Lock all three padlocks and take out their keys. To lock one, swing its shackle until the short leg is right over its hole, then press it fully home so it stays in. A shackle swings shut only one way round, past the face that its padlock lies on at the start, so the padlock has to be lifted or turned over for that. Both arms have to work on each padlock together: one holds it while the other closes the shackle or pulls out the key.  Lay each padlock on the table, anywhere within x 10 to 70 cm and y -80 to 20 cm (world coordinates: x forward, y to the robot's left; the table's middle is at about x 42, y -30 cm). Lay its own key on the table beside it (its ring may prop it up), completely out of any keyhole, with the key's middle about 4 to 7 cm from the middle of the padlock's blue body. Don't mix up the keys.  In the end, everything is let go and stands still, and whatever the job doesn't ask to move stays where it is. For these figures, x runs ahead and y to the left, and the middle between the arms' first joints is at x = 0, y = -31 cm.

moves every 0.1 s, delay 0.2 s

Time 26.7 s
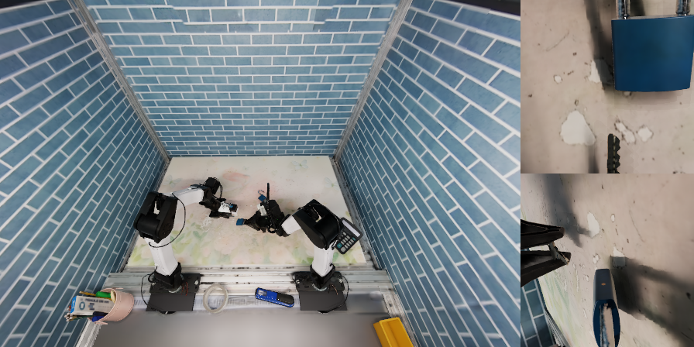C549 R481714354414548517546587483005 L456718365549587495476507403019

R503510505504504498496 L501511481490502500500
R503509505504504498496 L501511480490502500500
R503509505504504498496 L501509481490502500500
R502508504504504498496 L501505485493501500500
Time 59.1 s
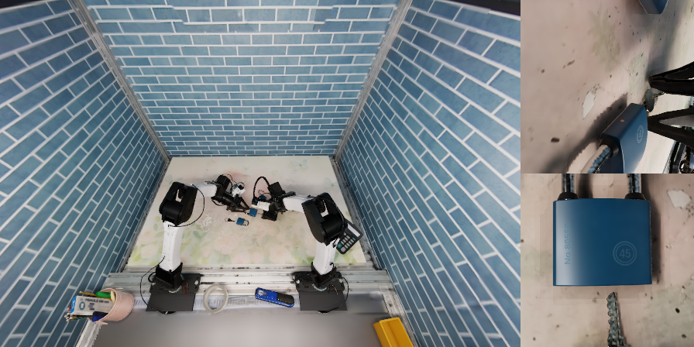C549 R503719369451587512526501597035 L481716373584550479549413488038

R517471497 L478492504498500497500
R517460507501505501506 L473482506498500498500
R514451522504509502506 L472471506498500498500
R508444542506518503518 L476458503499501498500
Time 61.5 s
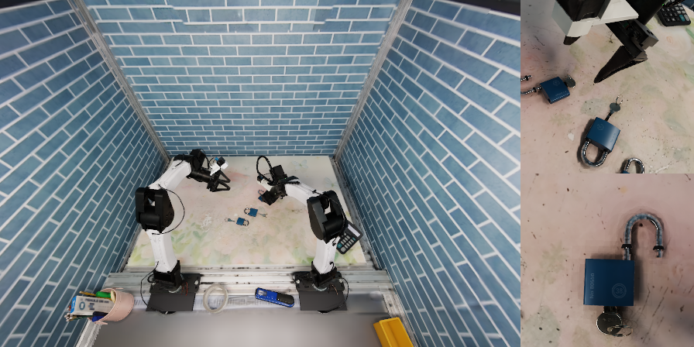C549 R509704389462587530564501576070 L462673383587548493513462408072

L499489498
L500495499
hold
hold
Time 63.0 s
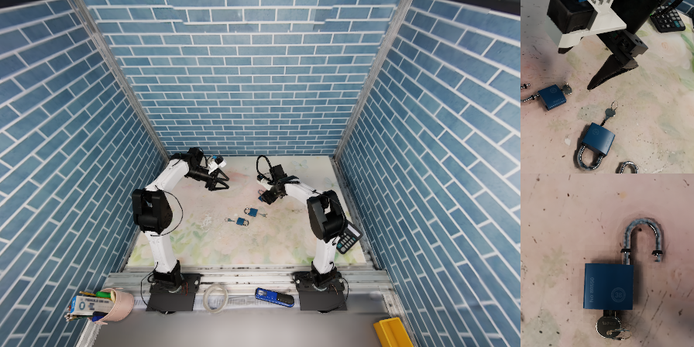C549 R508705389462587530564502576070 L461669382588547494513464408072

R480522521503505500500
R485519520504505500500
R492513516505505500500
R496510515505504500500
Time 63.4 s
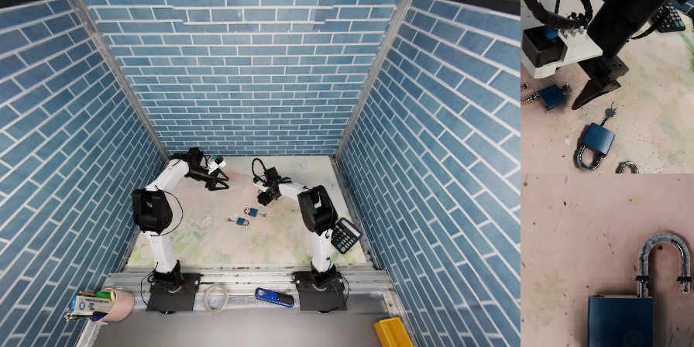C549 R503714392462589527566505575070 L461669382588547494513464408072

R497507512505503499500
R498506509505502499500
R499505507504502499500
R500505506504502499500
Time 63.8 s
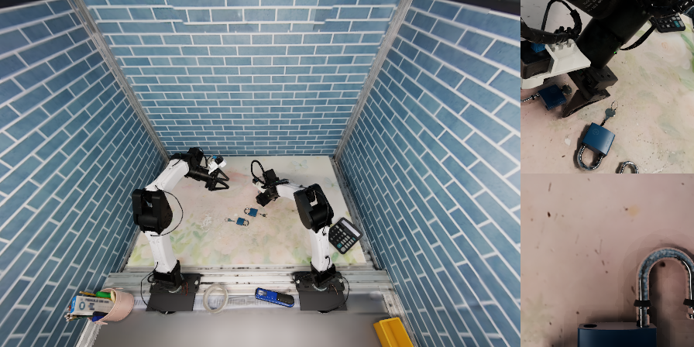C549 R502718394462588529567505574070 L461669382588547494513464408072

R501505504503502498500
R502506502502502498500
R502505501502502498500
R502505501502502498500
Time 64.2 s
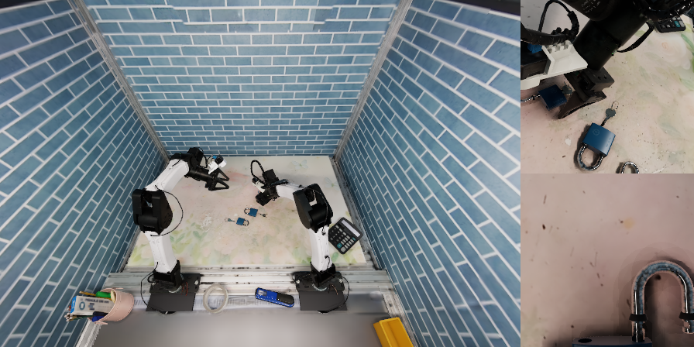C549 R501719396462587531567504574070 L461669382588547494513464408072

R502505500501502498500
R503506500501501498500
R503506499501501498460
R502505499500501498460
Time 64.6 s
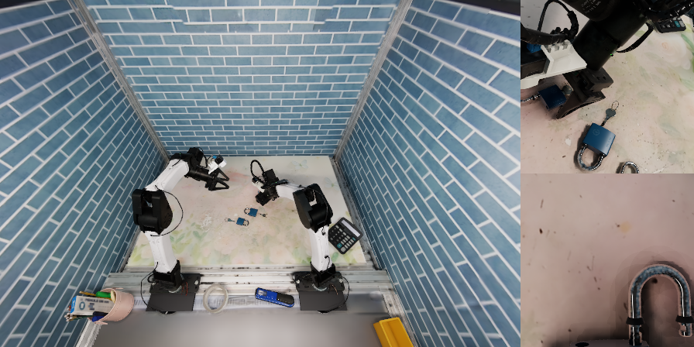C549 R501719396462587532568503573070 L461669382588547494513464408072

R501502499500501499460
R501502498499500499464
R501502498499500499464
R501502498499500499464
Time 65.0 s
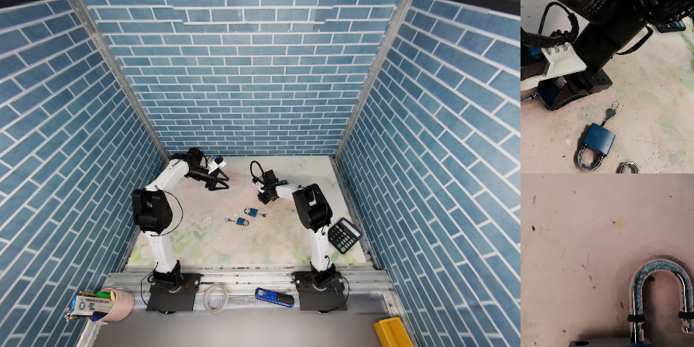C549 R501719396463587533569501573037 L461669382588547494513464408072

R501502498
R501502498
R501502498
R501502498
R501502498
R501502498
R501502498
R501502498
R501496498
R501489498
R500474498499499500490
R500459497499497500490
R497446494500489499490
R492434493502482501490
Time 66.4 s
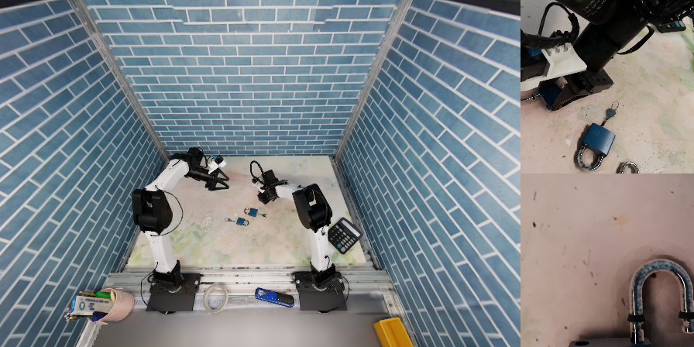C549 R502719395465588531569502573037 L461669382588547494513464408072

R486425491504472502490
R482424486504465503490
R483430481508465504490
R484438476511467504490
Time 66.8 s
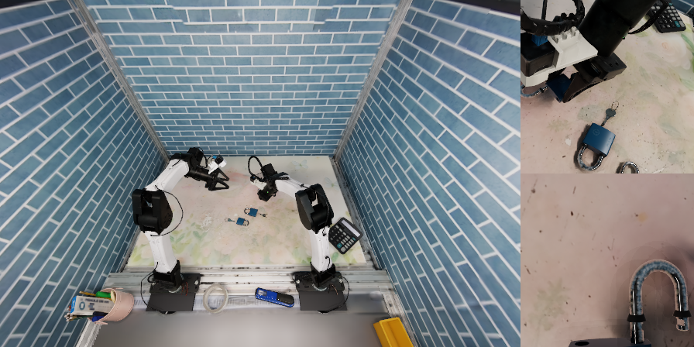C549 R501709393465591522557502582037 L461669382588547494513464408072

R487447477521476506490
R487449484531484509490
R487451490539491512490
R485448505547496515490
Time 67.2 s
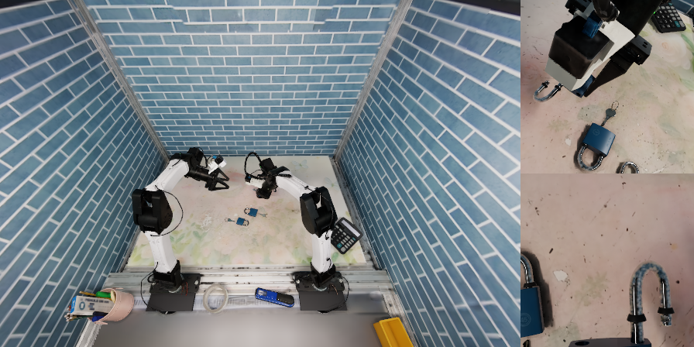C549 R498699387461590519534495594037 L461669382588547494513464408072

R483444516552499516490 L503494500
R483439521555501517490 L506488500
R483433523556502518490 L514482500
R483428523558503520490 L522476499
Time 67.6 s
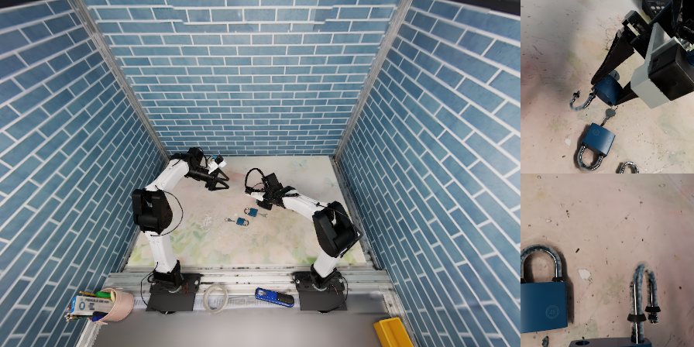C549 R497697378454578542529469591037 L461669382588547494513463408072

R484423521558503521490 L530484498
R486418519558503521490 L532493499
R488417518552503520490 L525498501504499500500
R490420517545503519490 L517499503504498500500
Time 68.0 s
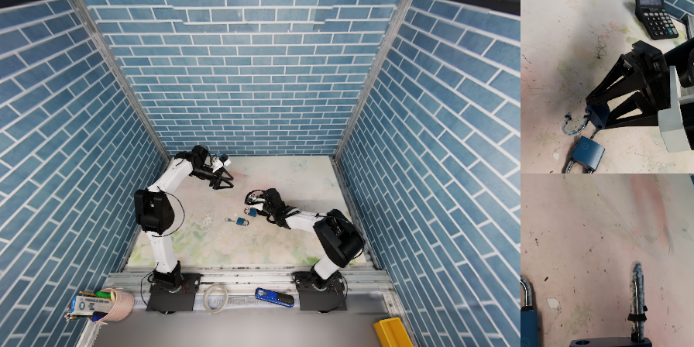C549 R495695377448553567531439573037 L468666381588546491512461409072

R494432515533503516490 L508496505505497501500
R497441511524502513490 L503492505506498501500
R498448508519501511490 L501490504506498501500
R498456506515501510490 L500490502506499501500
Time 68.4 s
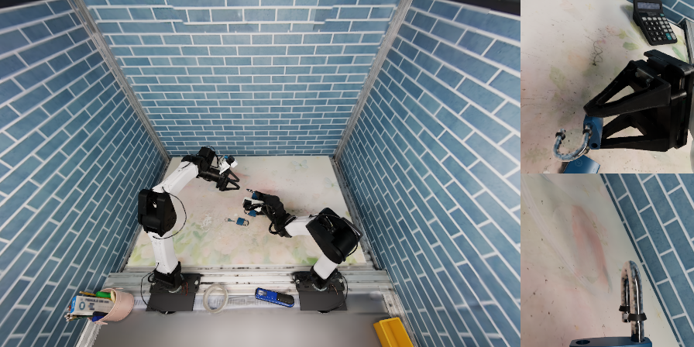C549 R492687379445527579537423552037 L474669381589545491512459410072

R499460505513501509490 L500490501505499501500
R499463504512501508490 L500491500505499502500
R499467503511500507490 L500493500504500501500
R499471503509500506490 L500496500503500501500
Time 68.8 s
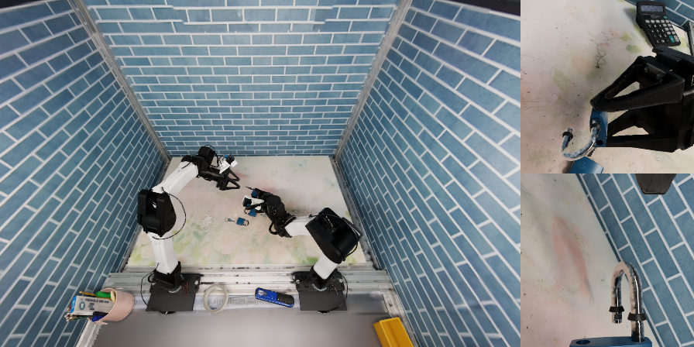C549 R492683380445520581540421547037 L474668381589545493513460409072

R499475502507500506490
R500481501505500504490
R500485501503500503490
R500491501
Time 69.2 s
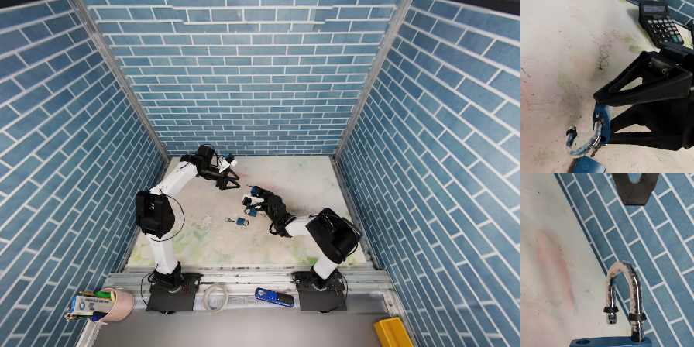C549 R491678381444513582543420542037 L474666381588546494513463408072

R500497501
hold
hold
hold
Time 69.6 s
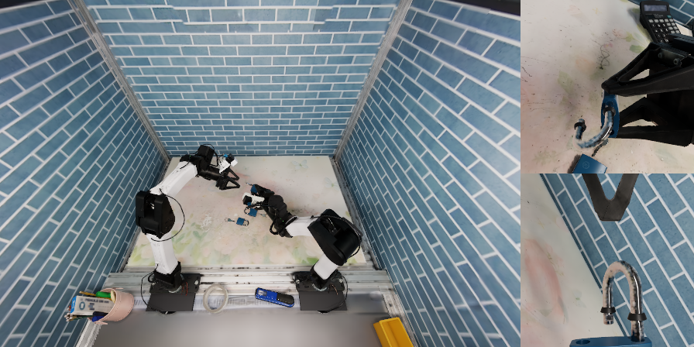C549 R492675381444510582544420540037 L474667381588547494514463408072

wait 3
R499502500
R499503500
R500503500
R500503500
R500503500
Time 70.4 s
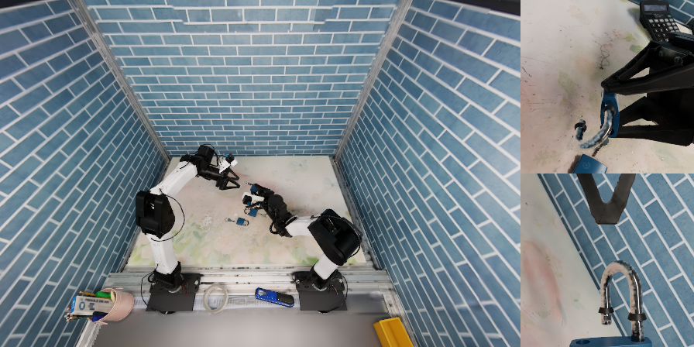C549 R491674381444510582545420540037 L474667381588547494513463408072

R500502500
hold
hold
L507503500
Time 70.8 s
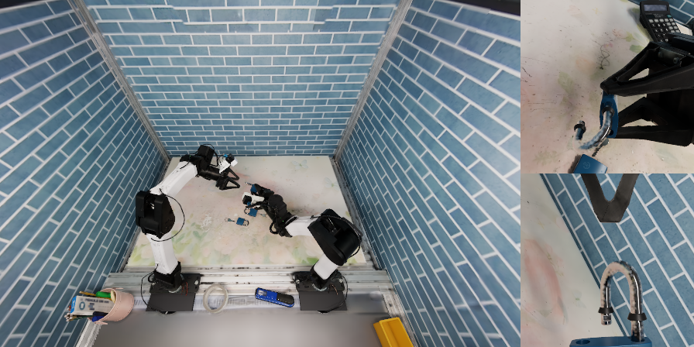C549 R491675381444510582544420540037 L474667381588547494513463408072

L513507500501501500500
L522512499
L526519498501500500500
L521519500
L515514503
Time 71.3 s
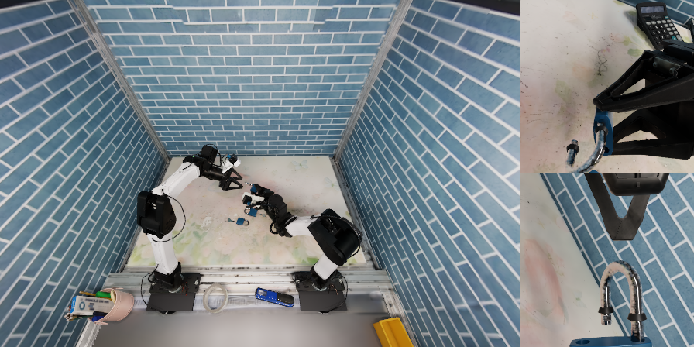C549 R491675381444510582544420541037 L479667380589546493510466406072

L506505506500497501500
L501505506500497501500
L499506503499497501500
L499506503498497501500
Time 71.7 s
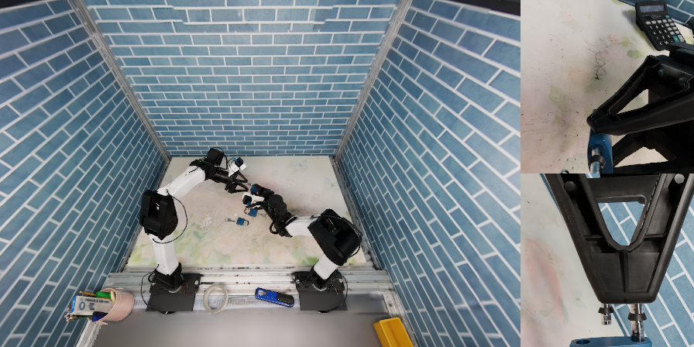C549 R491675381444510582544420541037 L484670380589546493509467406072

L499506502498498502460
L499505501498498502460
L499504501498498501460
L500503499498499500468
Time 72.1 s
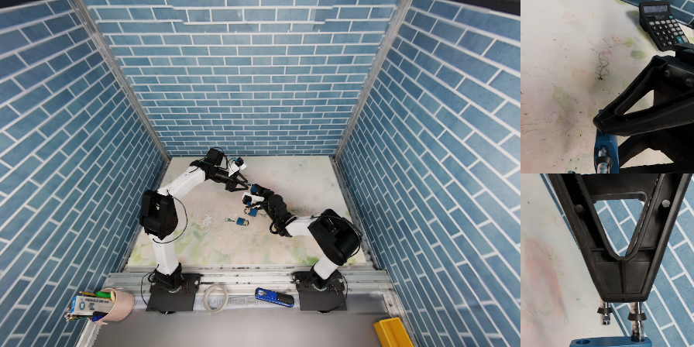C549 R491675381444510582544420541037 L484671381589546494511467406043

L500502499499500500477
L501500498499501500495
L501500498499501500495
L501499498499501500495
